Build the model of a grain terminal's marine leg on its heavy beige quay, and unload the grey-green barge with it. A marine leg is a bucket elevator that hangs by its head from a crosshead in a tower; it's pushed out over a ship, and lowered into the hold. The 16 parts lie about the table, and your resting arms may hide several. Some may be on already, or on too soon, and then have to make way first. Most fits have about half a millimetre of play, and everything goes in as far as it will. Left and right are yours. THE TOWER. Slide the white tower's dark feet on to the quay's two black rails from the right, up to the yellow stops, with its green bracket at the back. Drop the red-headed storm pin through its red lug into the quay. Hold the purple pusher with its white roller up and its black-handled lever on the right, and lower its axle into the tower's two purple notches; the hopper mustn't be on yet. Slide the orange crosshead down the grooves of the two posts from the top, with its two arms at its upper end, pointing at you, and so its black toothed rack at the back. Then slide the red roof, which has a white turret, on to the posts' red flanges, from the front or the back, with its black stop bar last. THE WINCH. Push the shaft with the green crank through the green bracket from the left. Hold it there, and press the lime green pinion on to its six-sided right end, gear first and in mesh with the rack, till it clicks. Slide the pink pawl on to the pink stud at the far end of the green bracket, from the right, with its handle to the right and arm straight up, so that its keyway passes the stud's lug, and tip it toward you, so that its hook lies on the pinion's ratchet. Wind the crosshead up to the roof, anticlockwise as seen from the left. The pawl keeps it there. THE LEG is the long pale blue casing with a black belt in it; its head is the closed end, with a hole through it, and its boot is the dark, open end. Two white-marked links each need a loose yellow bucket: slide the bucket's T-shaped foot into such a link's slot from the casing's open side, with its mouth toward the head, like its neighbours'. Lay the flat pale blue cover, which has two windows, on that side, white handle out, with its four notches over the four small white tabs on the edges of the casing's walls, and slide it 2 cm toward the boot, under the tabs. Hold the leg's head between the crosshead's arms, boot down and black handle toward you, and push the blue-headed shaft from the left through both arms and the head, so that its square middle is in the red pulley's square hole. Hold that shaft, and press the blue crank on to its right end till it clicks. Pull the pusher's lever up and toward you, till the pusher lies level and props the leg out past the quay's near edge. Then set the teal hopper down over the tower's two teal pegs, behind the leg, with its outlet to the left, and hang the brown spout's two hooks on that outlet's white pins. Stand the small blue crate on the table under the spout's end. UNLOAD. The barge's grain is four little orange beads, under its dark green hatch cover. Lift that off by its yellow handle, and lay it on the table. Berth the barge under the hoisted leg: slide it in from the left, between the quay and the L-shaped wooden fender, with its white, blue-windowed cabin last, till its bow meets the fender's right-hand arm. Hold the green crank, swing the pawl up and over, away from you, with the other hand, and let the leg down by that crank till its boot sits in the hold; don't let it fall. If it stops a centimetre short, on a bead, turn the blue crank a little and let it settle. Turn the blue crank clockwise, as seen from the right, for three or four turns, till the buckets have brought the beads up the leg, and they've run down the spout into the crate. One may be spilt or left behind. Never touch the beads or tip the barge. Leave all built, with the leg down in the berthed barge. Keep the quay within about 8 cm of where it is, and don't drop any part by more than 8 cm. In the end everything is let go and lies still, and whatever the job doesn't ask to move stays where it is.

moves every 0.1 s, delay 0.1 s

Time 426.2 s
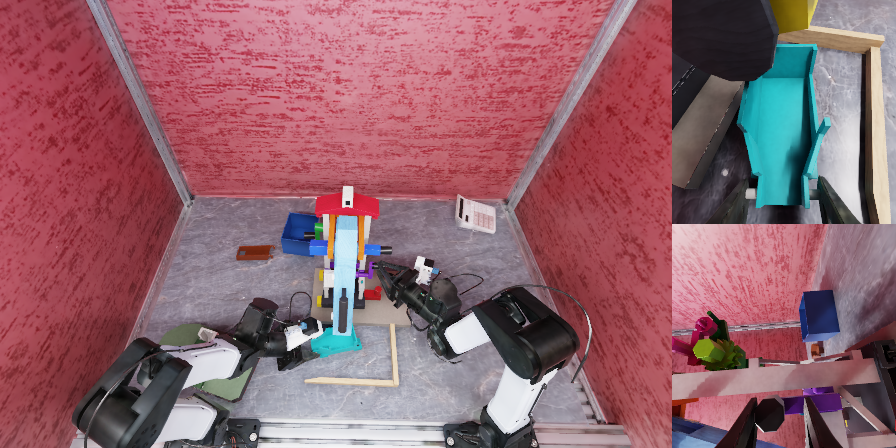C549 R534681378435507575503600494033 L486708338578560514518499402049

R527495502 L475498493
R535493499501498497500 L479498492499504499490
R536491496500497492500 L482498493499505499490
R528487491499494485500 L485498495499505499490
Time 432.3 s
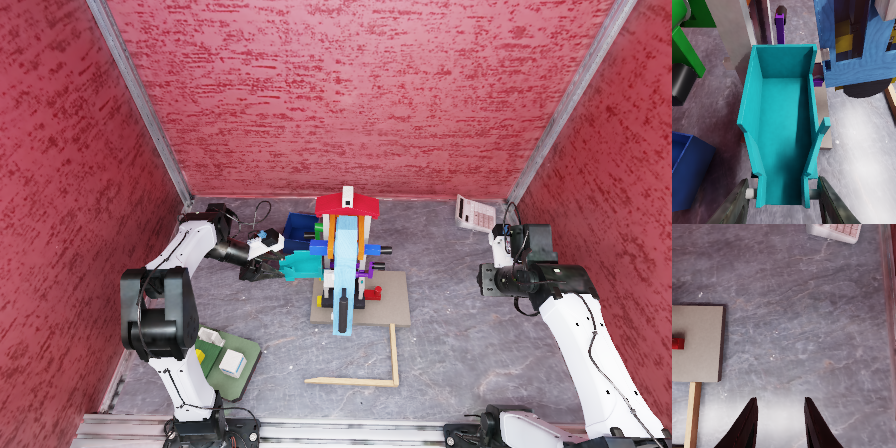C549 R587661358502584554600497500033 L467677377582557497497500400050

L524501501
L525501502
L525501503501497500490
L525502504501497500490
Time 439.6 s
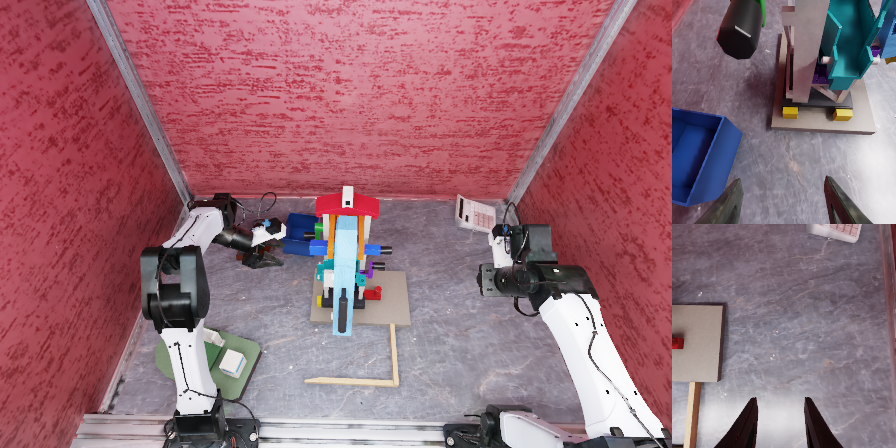C549 R587661358502584554600497500033 L464685392579562498497500400059

L461526514496497509509
L460526514496496509509
L461526514496496509505
L460526513496496508500
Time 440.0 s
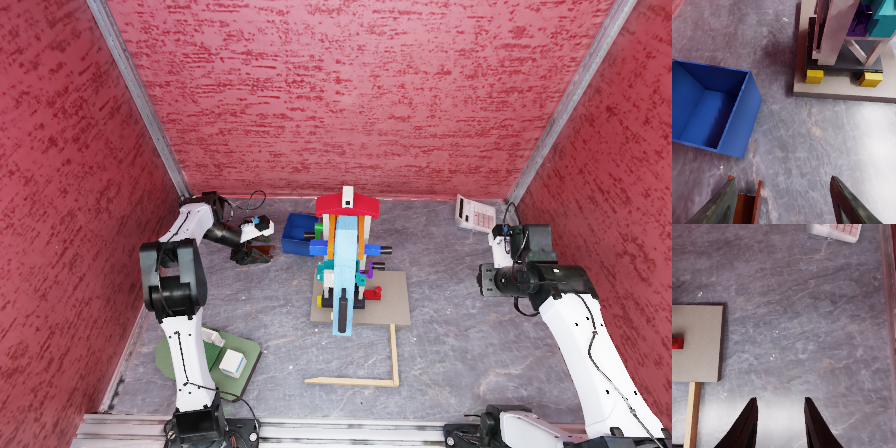C549 R587661358502584554600497500033 L452692400574567502502501400067

L460526514495496508500
L463524512495497508500
L472520505495498507500
L477518501494498506500
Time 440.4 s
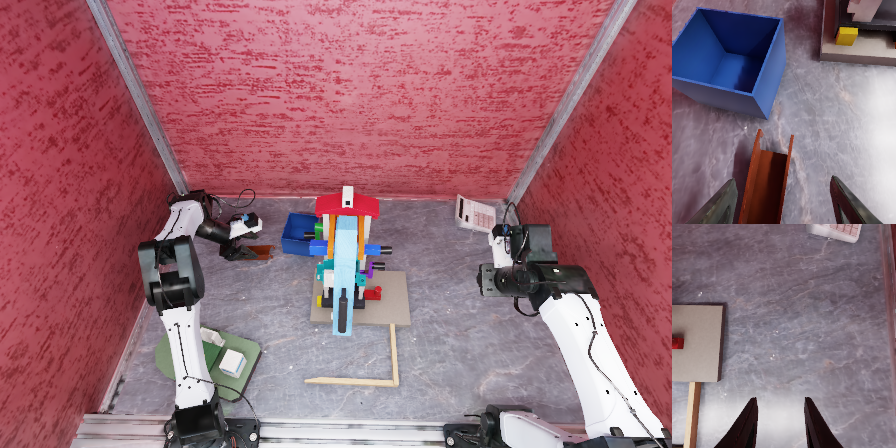C549 R587661358502584554600497500033 L441698408570571505506502400067

L480515500494498505500
L480515502495498505500
L480516500495498504500
L482515497494498504500
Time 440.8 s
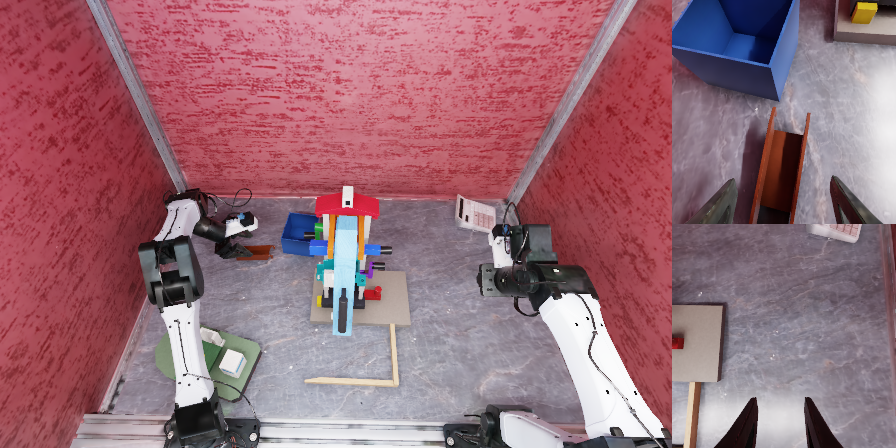C549 R587661358502584554600497500033 L436700411568573506507502400067

L484513497495498504500
L486512497495499504500
L487511497495499503500
L487512497495499503500
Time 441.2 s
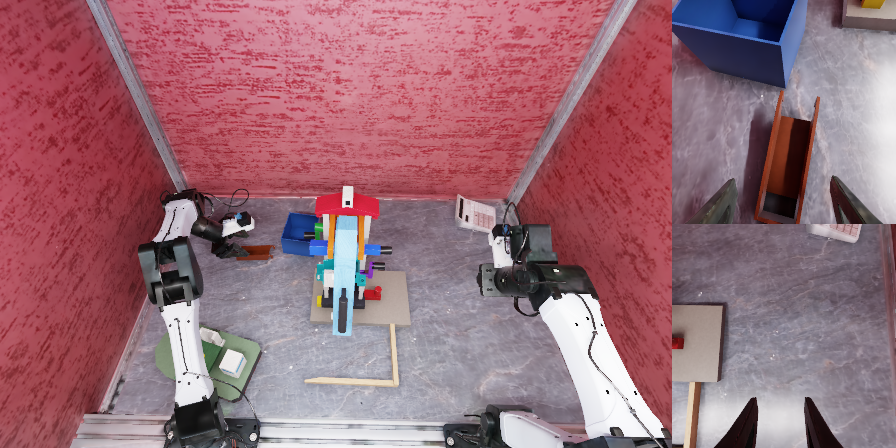C549 R587661358502584554600497500033 L433702413566575507508502400067

L487513495494498503500
L489512493494498503500
L491510493495499502500
L493508493495499502500
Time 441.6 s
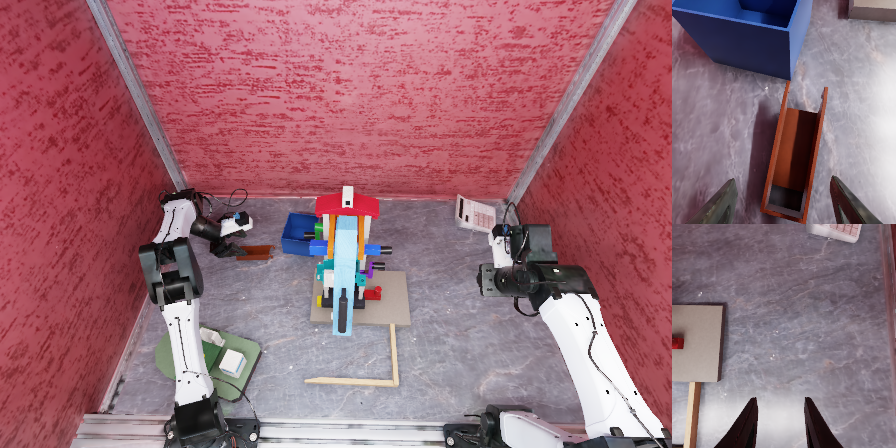C549 R587661358502584554600497500033 L431703414566575507509501400067

L494508493495499502500
L494508493495499502500
L494509493495499502500
L494508494496499502500
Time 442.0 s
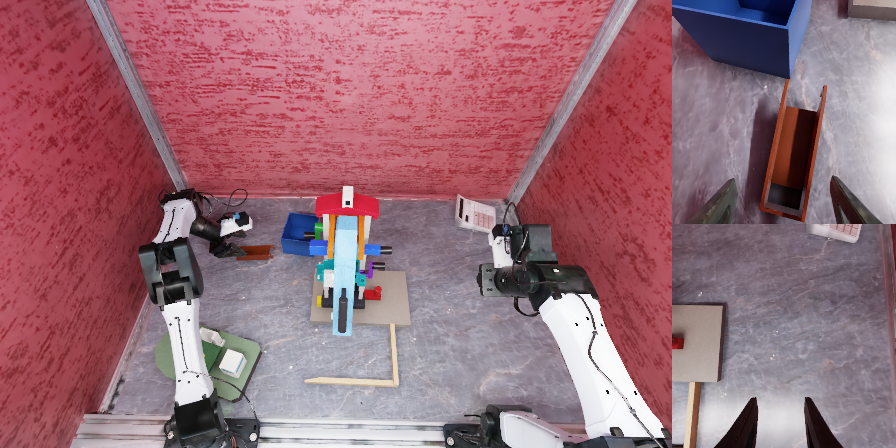C549 R587661358502584554600497500033 L431703413565576506509500400067

L496506496497499501500
L498503497
L500501498
L501501499
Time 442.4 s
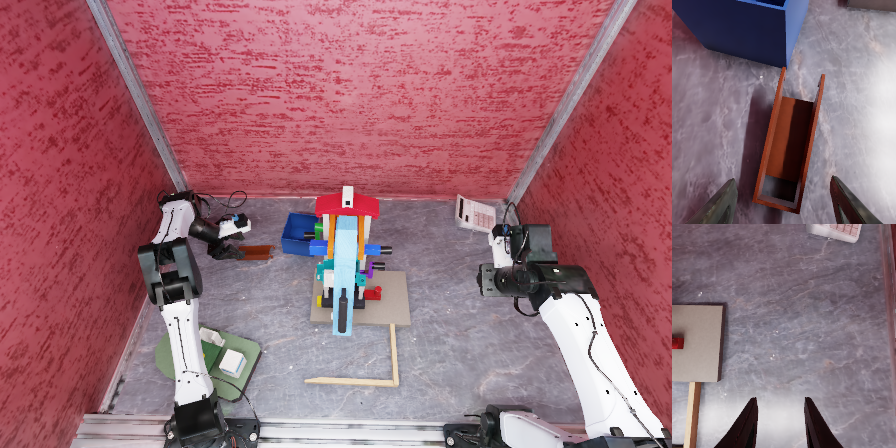C549 R587661358502584554600497500033 L429705412564577505509498400067

hold
hold
hold
L506508500
L510514501
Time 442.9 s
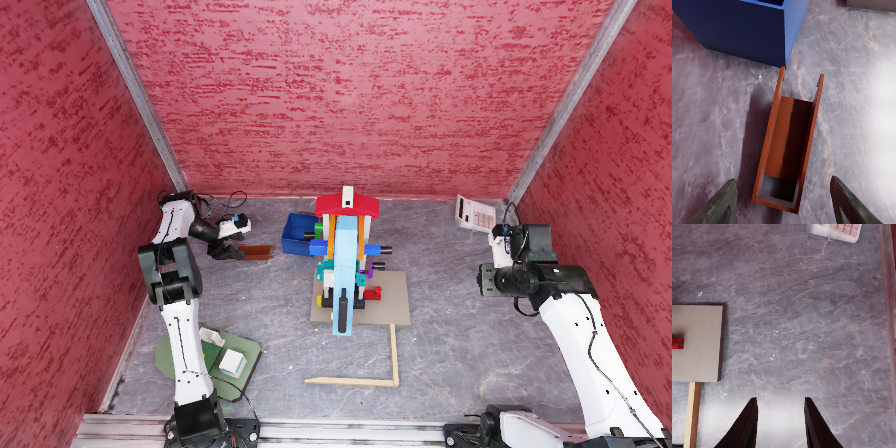C549 R587661358502584554600497500033 L429705412564577504509498400067

L512516502
L512511507
L513506509503499501500
L514505509503500501500
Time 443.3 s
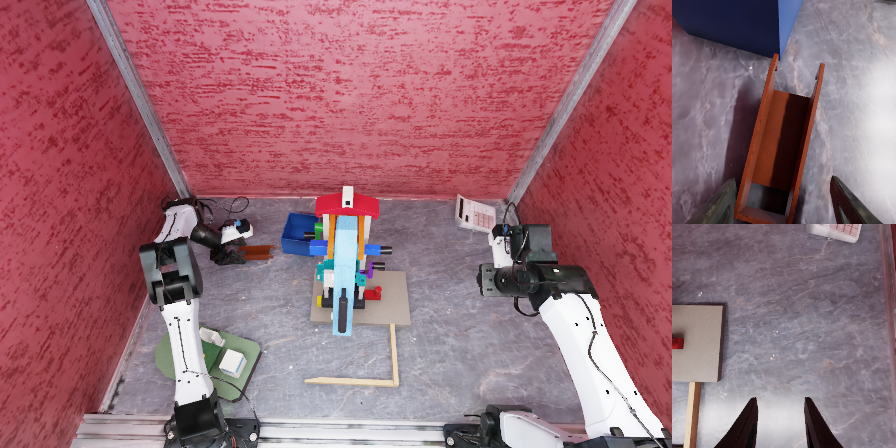C549 R587661358502584554600497500033 L430711411564577503511495401067

L513503507
L510500508504500500500
L508501506503500500500
L507500506503500500500
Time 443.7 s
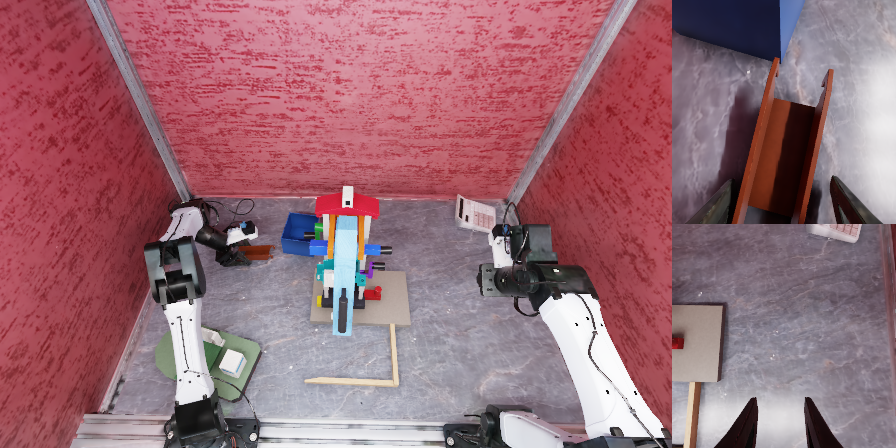C549 R587661358502584554600497500033 L433713411564577503511494401067

L507500506503500500500
L507501505
L507500505
L507498505
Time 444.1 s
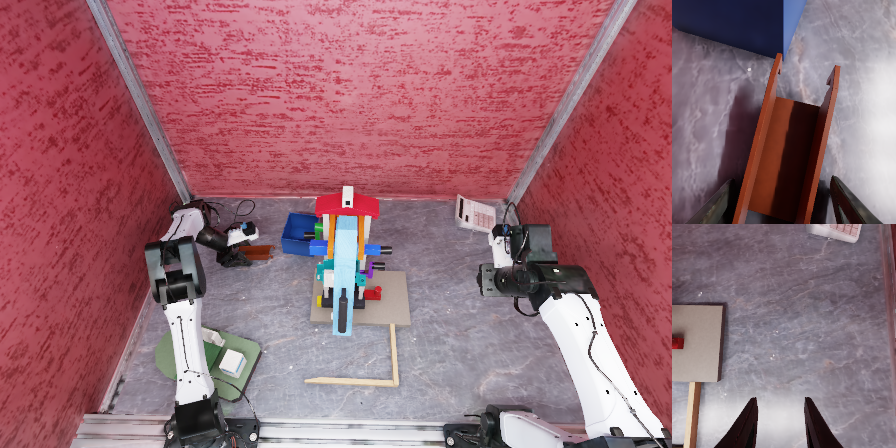C549 R587661358502584554600497500033 L433715412564577503511495401067

L507498504
L507498504
L507498504
L506497503
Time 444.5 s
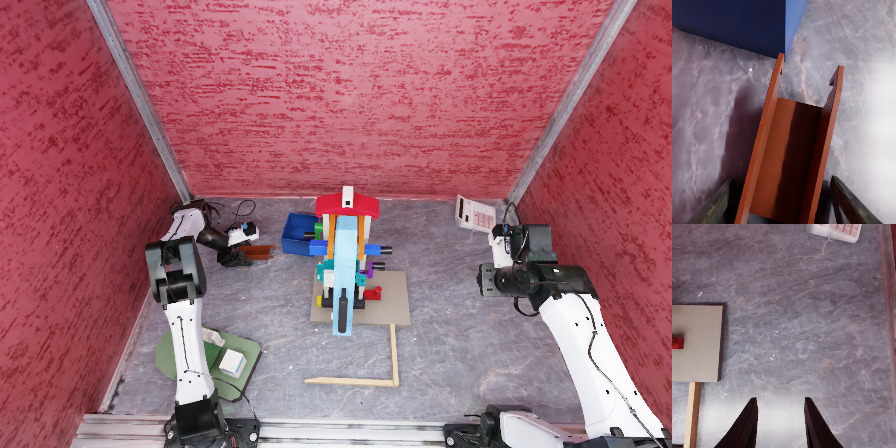C549 R587661358502584554600497500033 L434715412564577504511495401067

L504497503
L501496501
L500496501
L499496501
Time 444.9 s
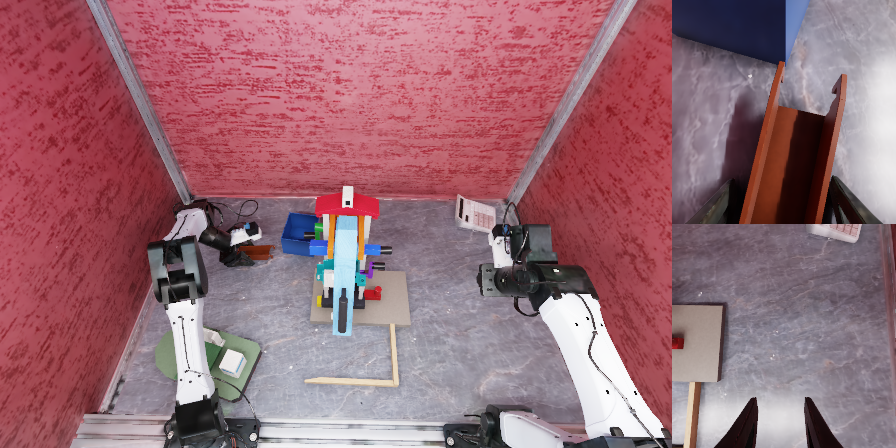C549 R587661358502584554600497500033 L435715413564577504511496401067

L500495501
L500495501
L499495501
L499495501
L500496501
L500496501
L500496501
L500496501
L500496501
L500497501
L499497501
L499497501
L500497501
L500497501
L500497501
L501496501
L502495501
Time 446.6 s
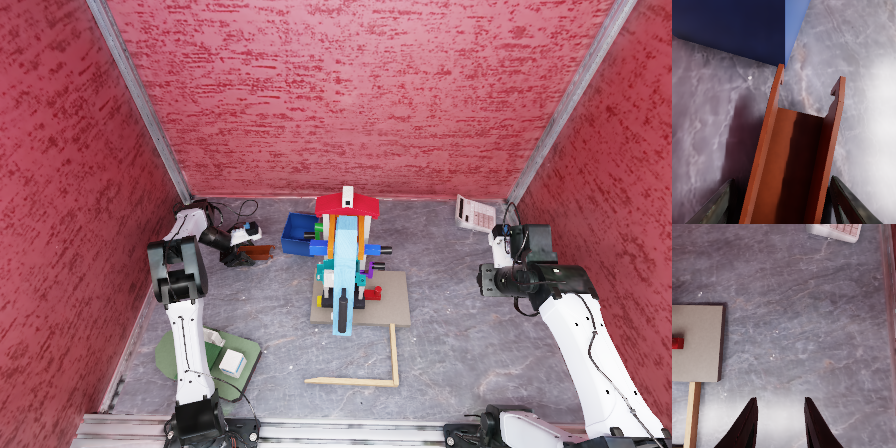C549 R587661358502584554600497500033 L435715413564577504511496401067

L502496501
L502499501
L501500500
L502501500
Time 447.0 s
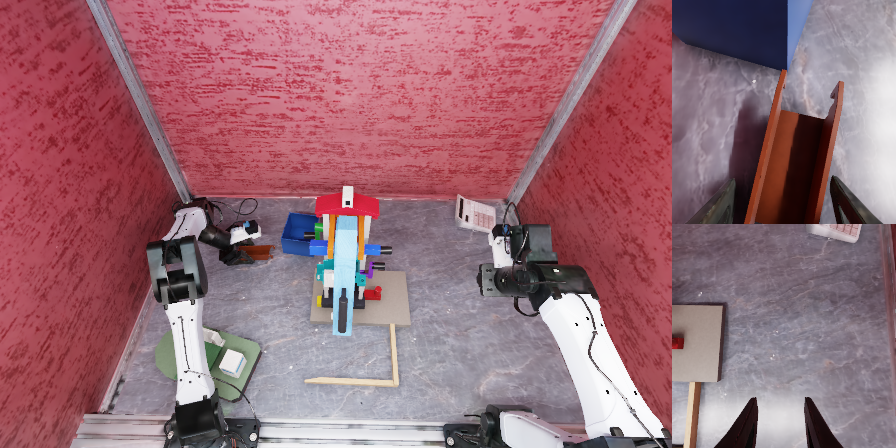C549 R587661358502584554600497500033 L435713413564577505511497401067

L502501500500500500460
L502501500500500500460
L502502500500500500460
L501502500500501500462
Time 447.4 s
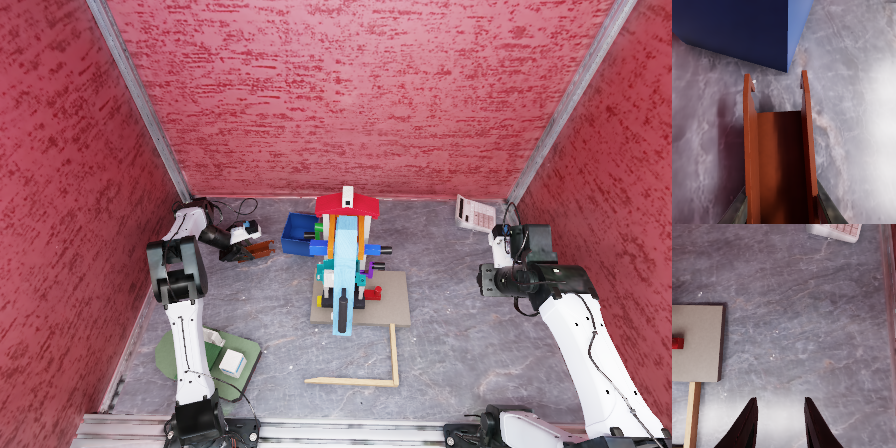C549 R587661358502584554600497500033 L435713413564577505511497401039

L501502500500501500462
L501502500501500500462
hold
hold
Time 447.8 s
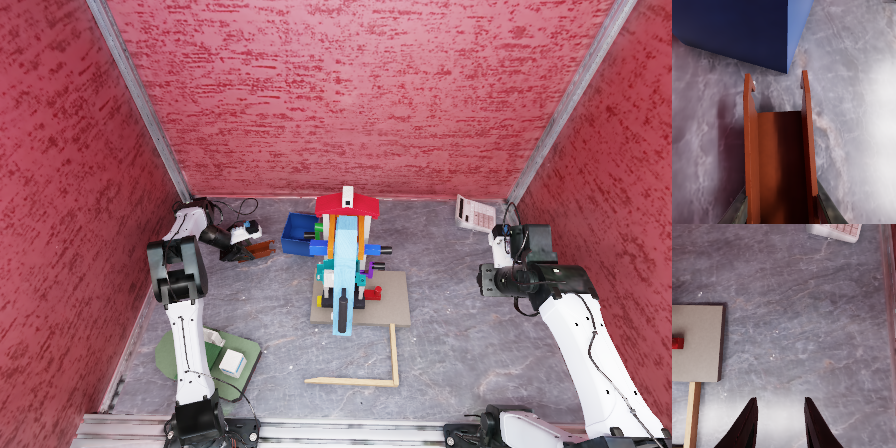C549 R587661358502584554600497500033 L436713413564577505511497401039

hold
hold
hold
hold
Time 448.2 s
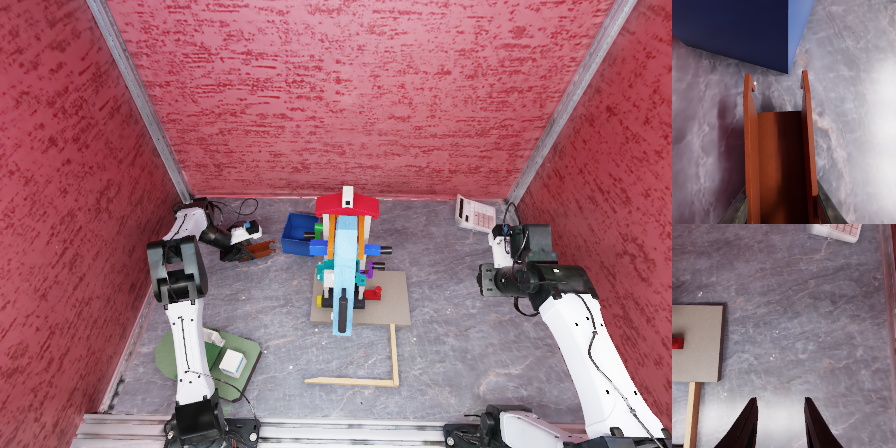C549 R587661358502584554600497500033 L436713413564577505511498401039

hold
hold
L499487499
L500473499
L500463486497502499490
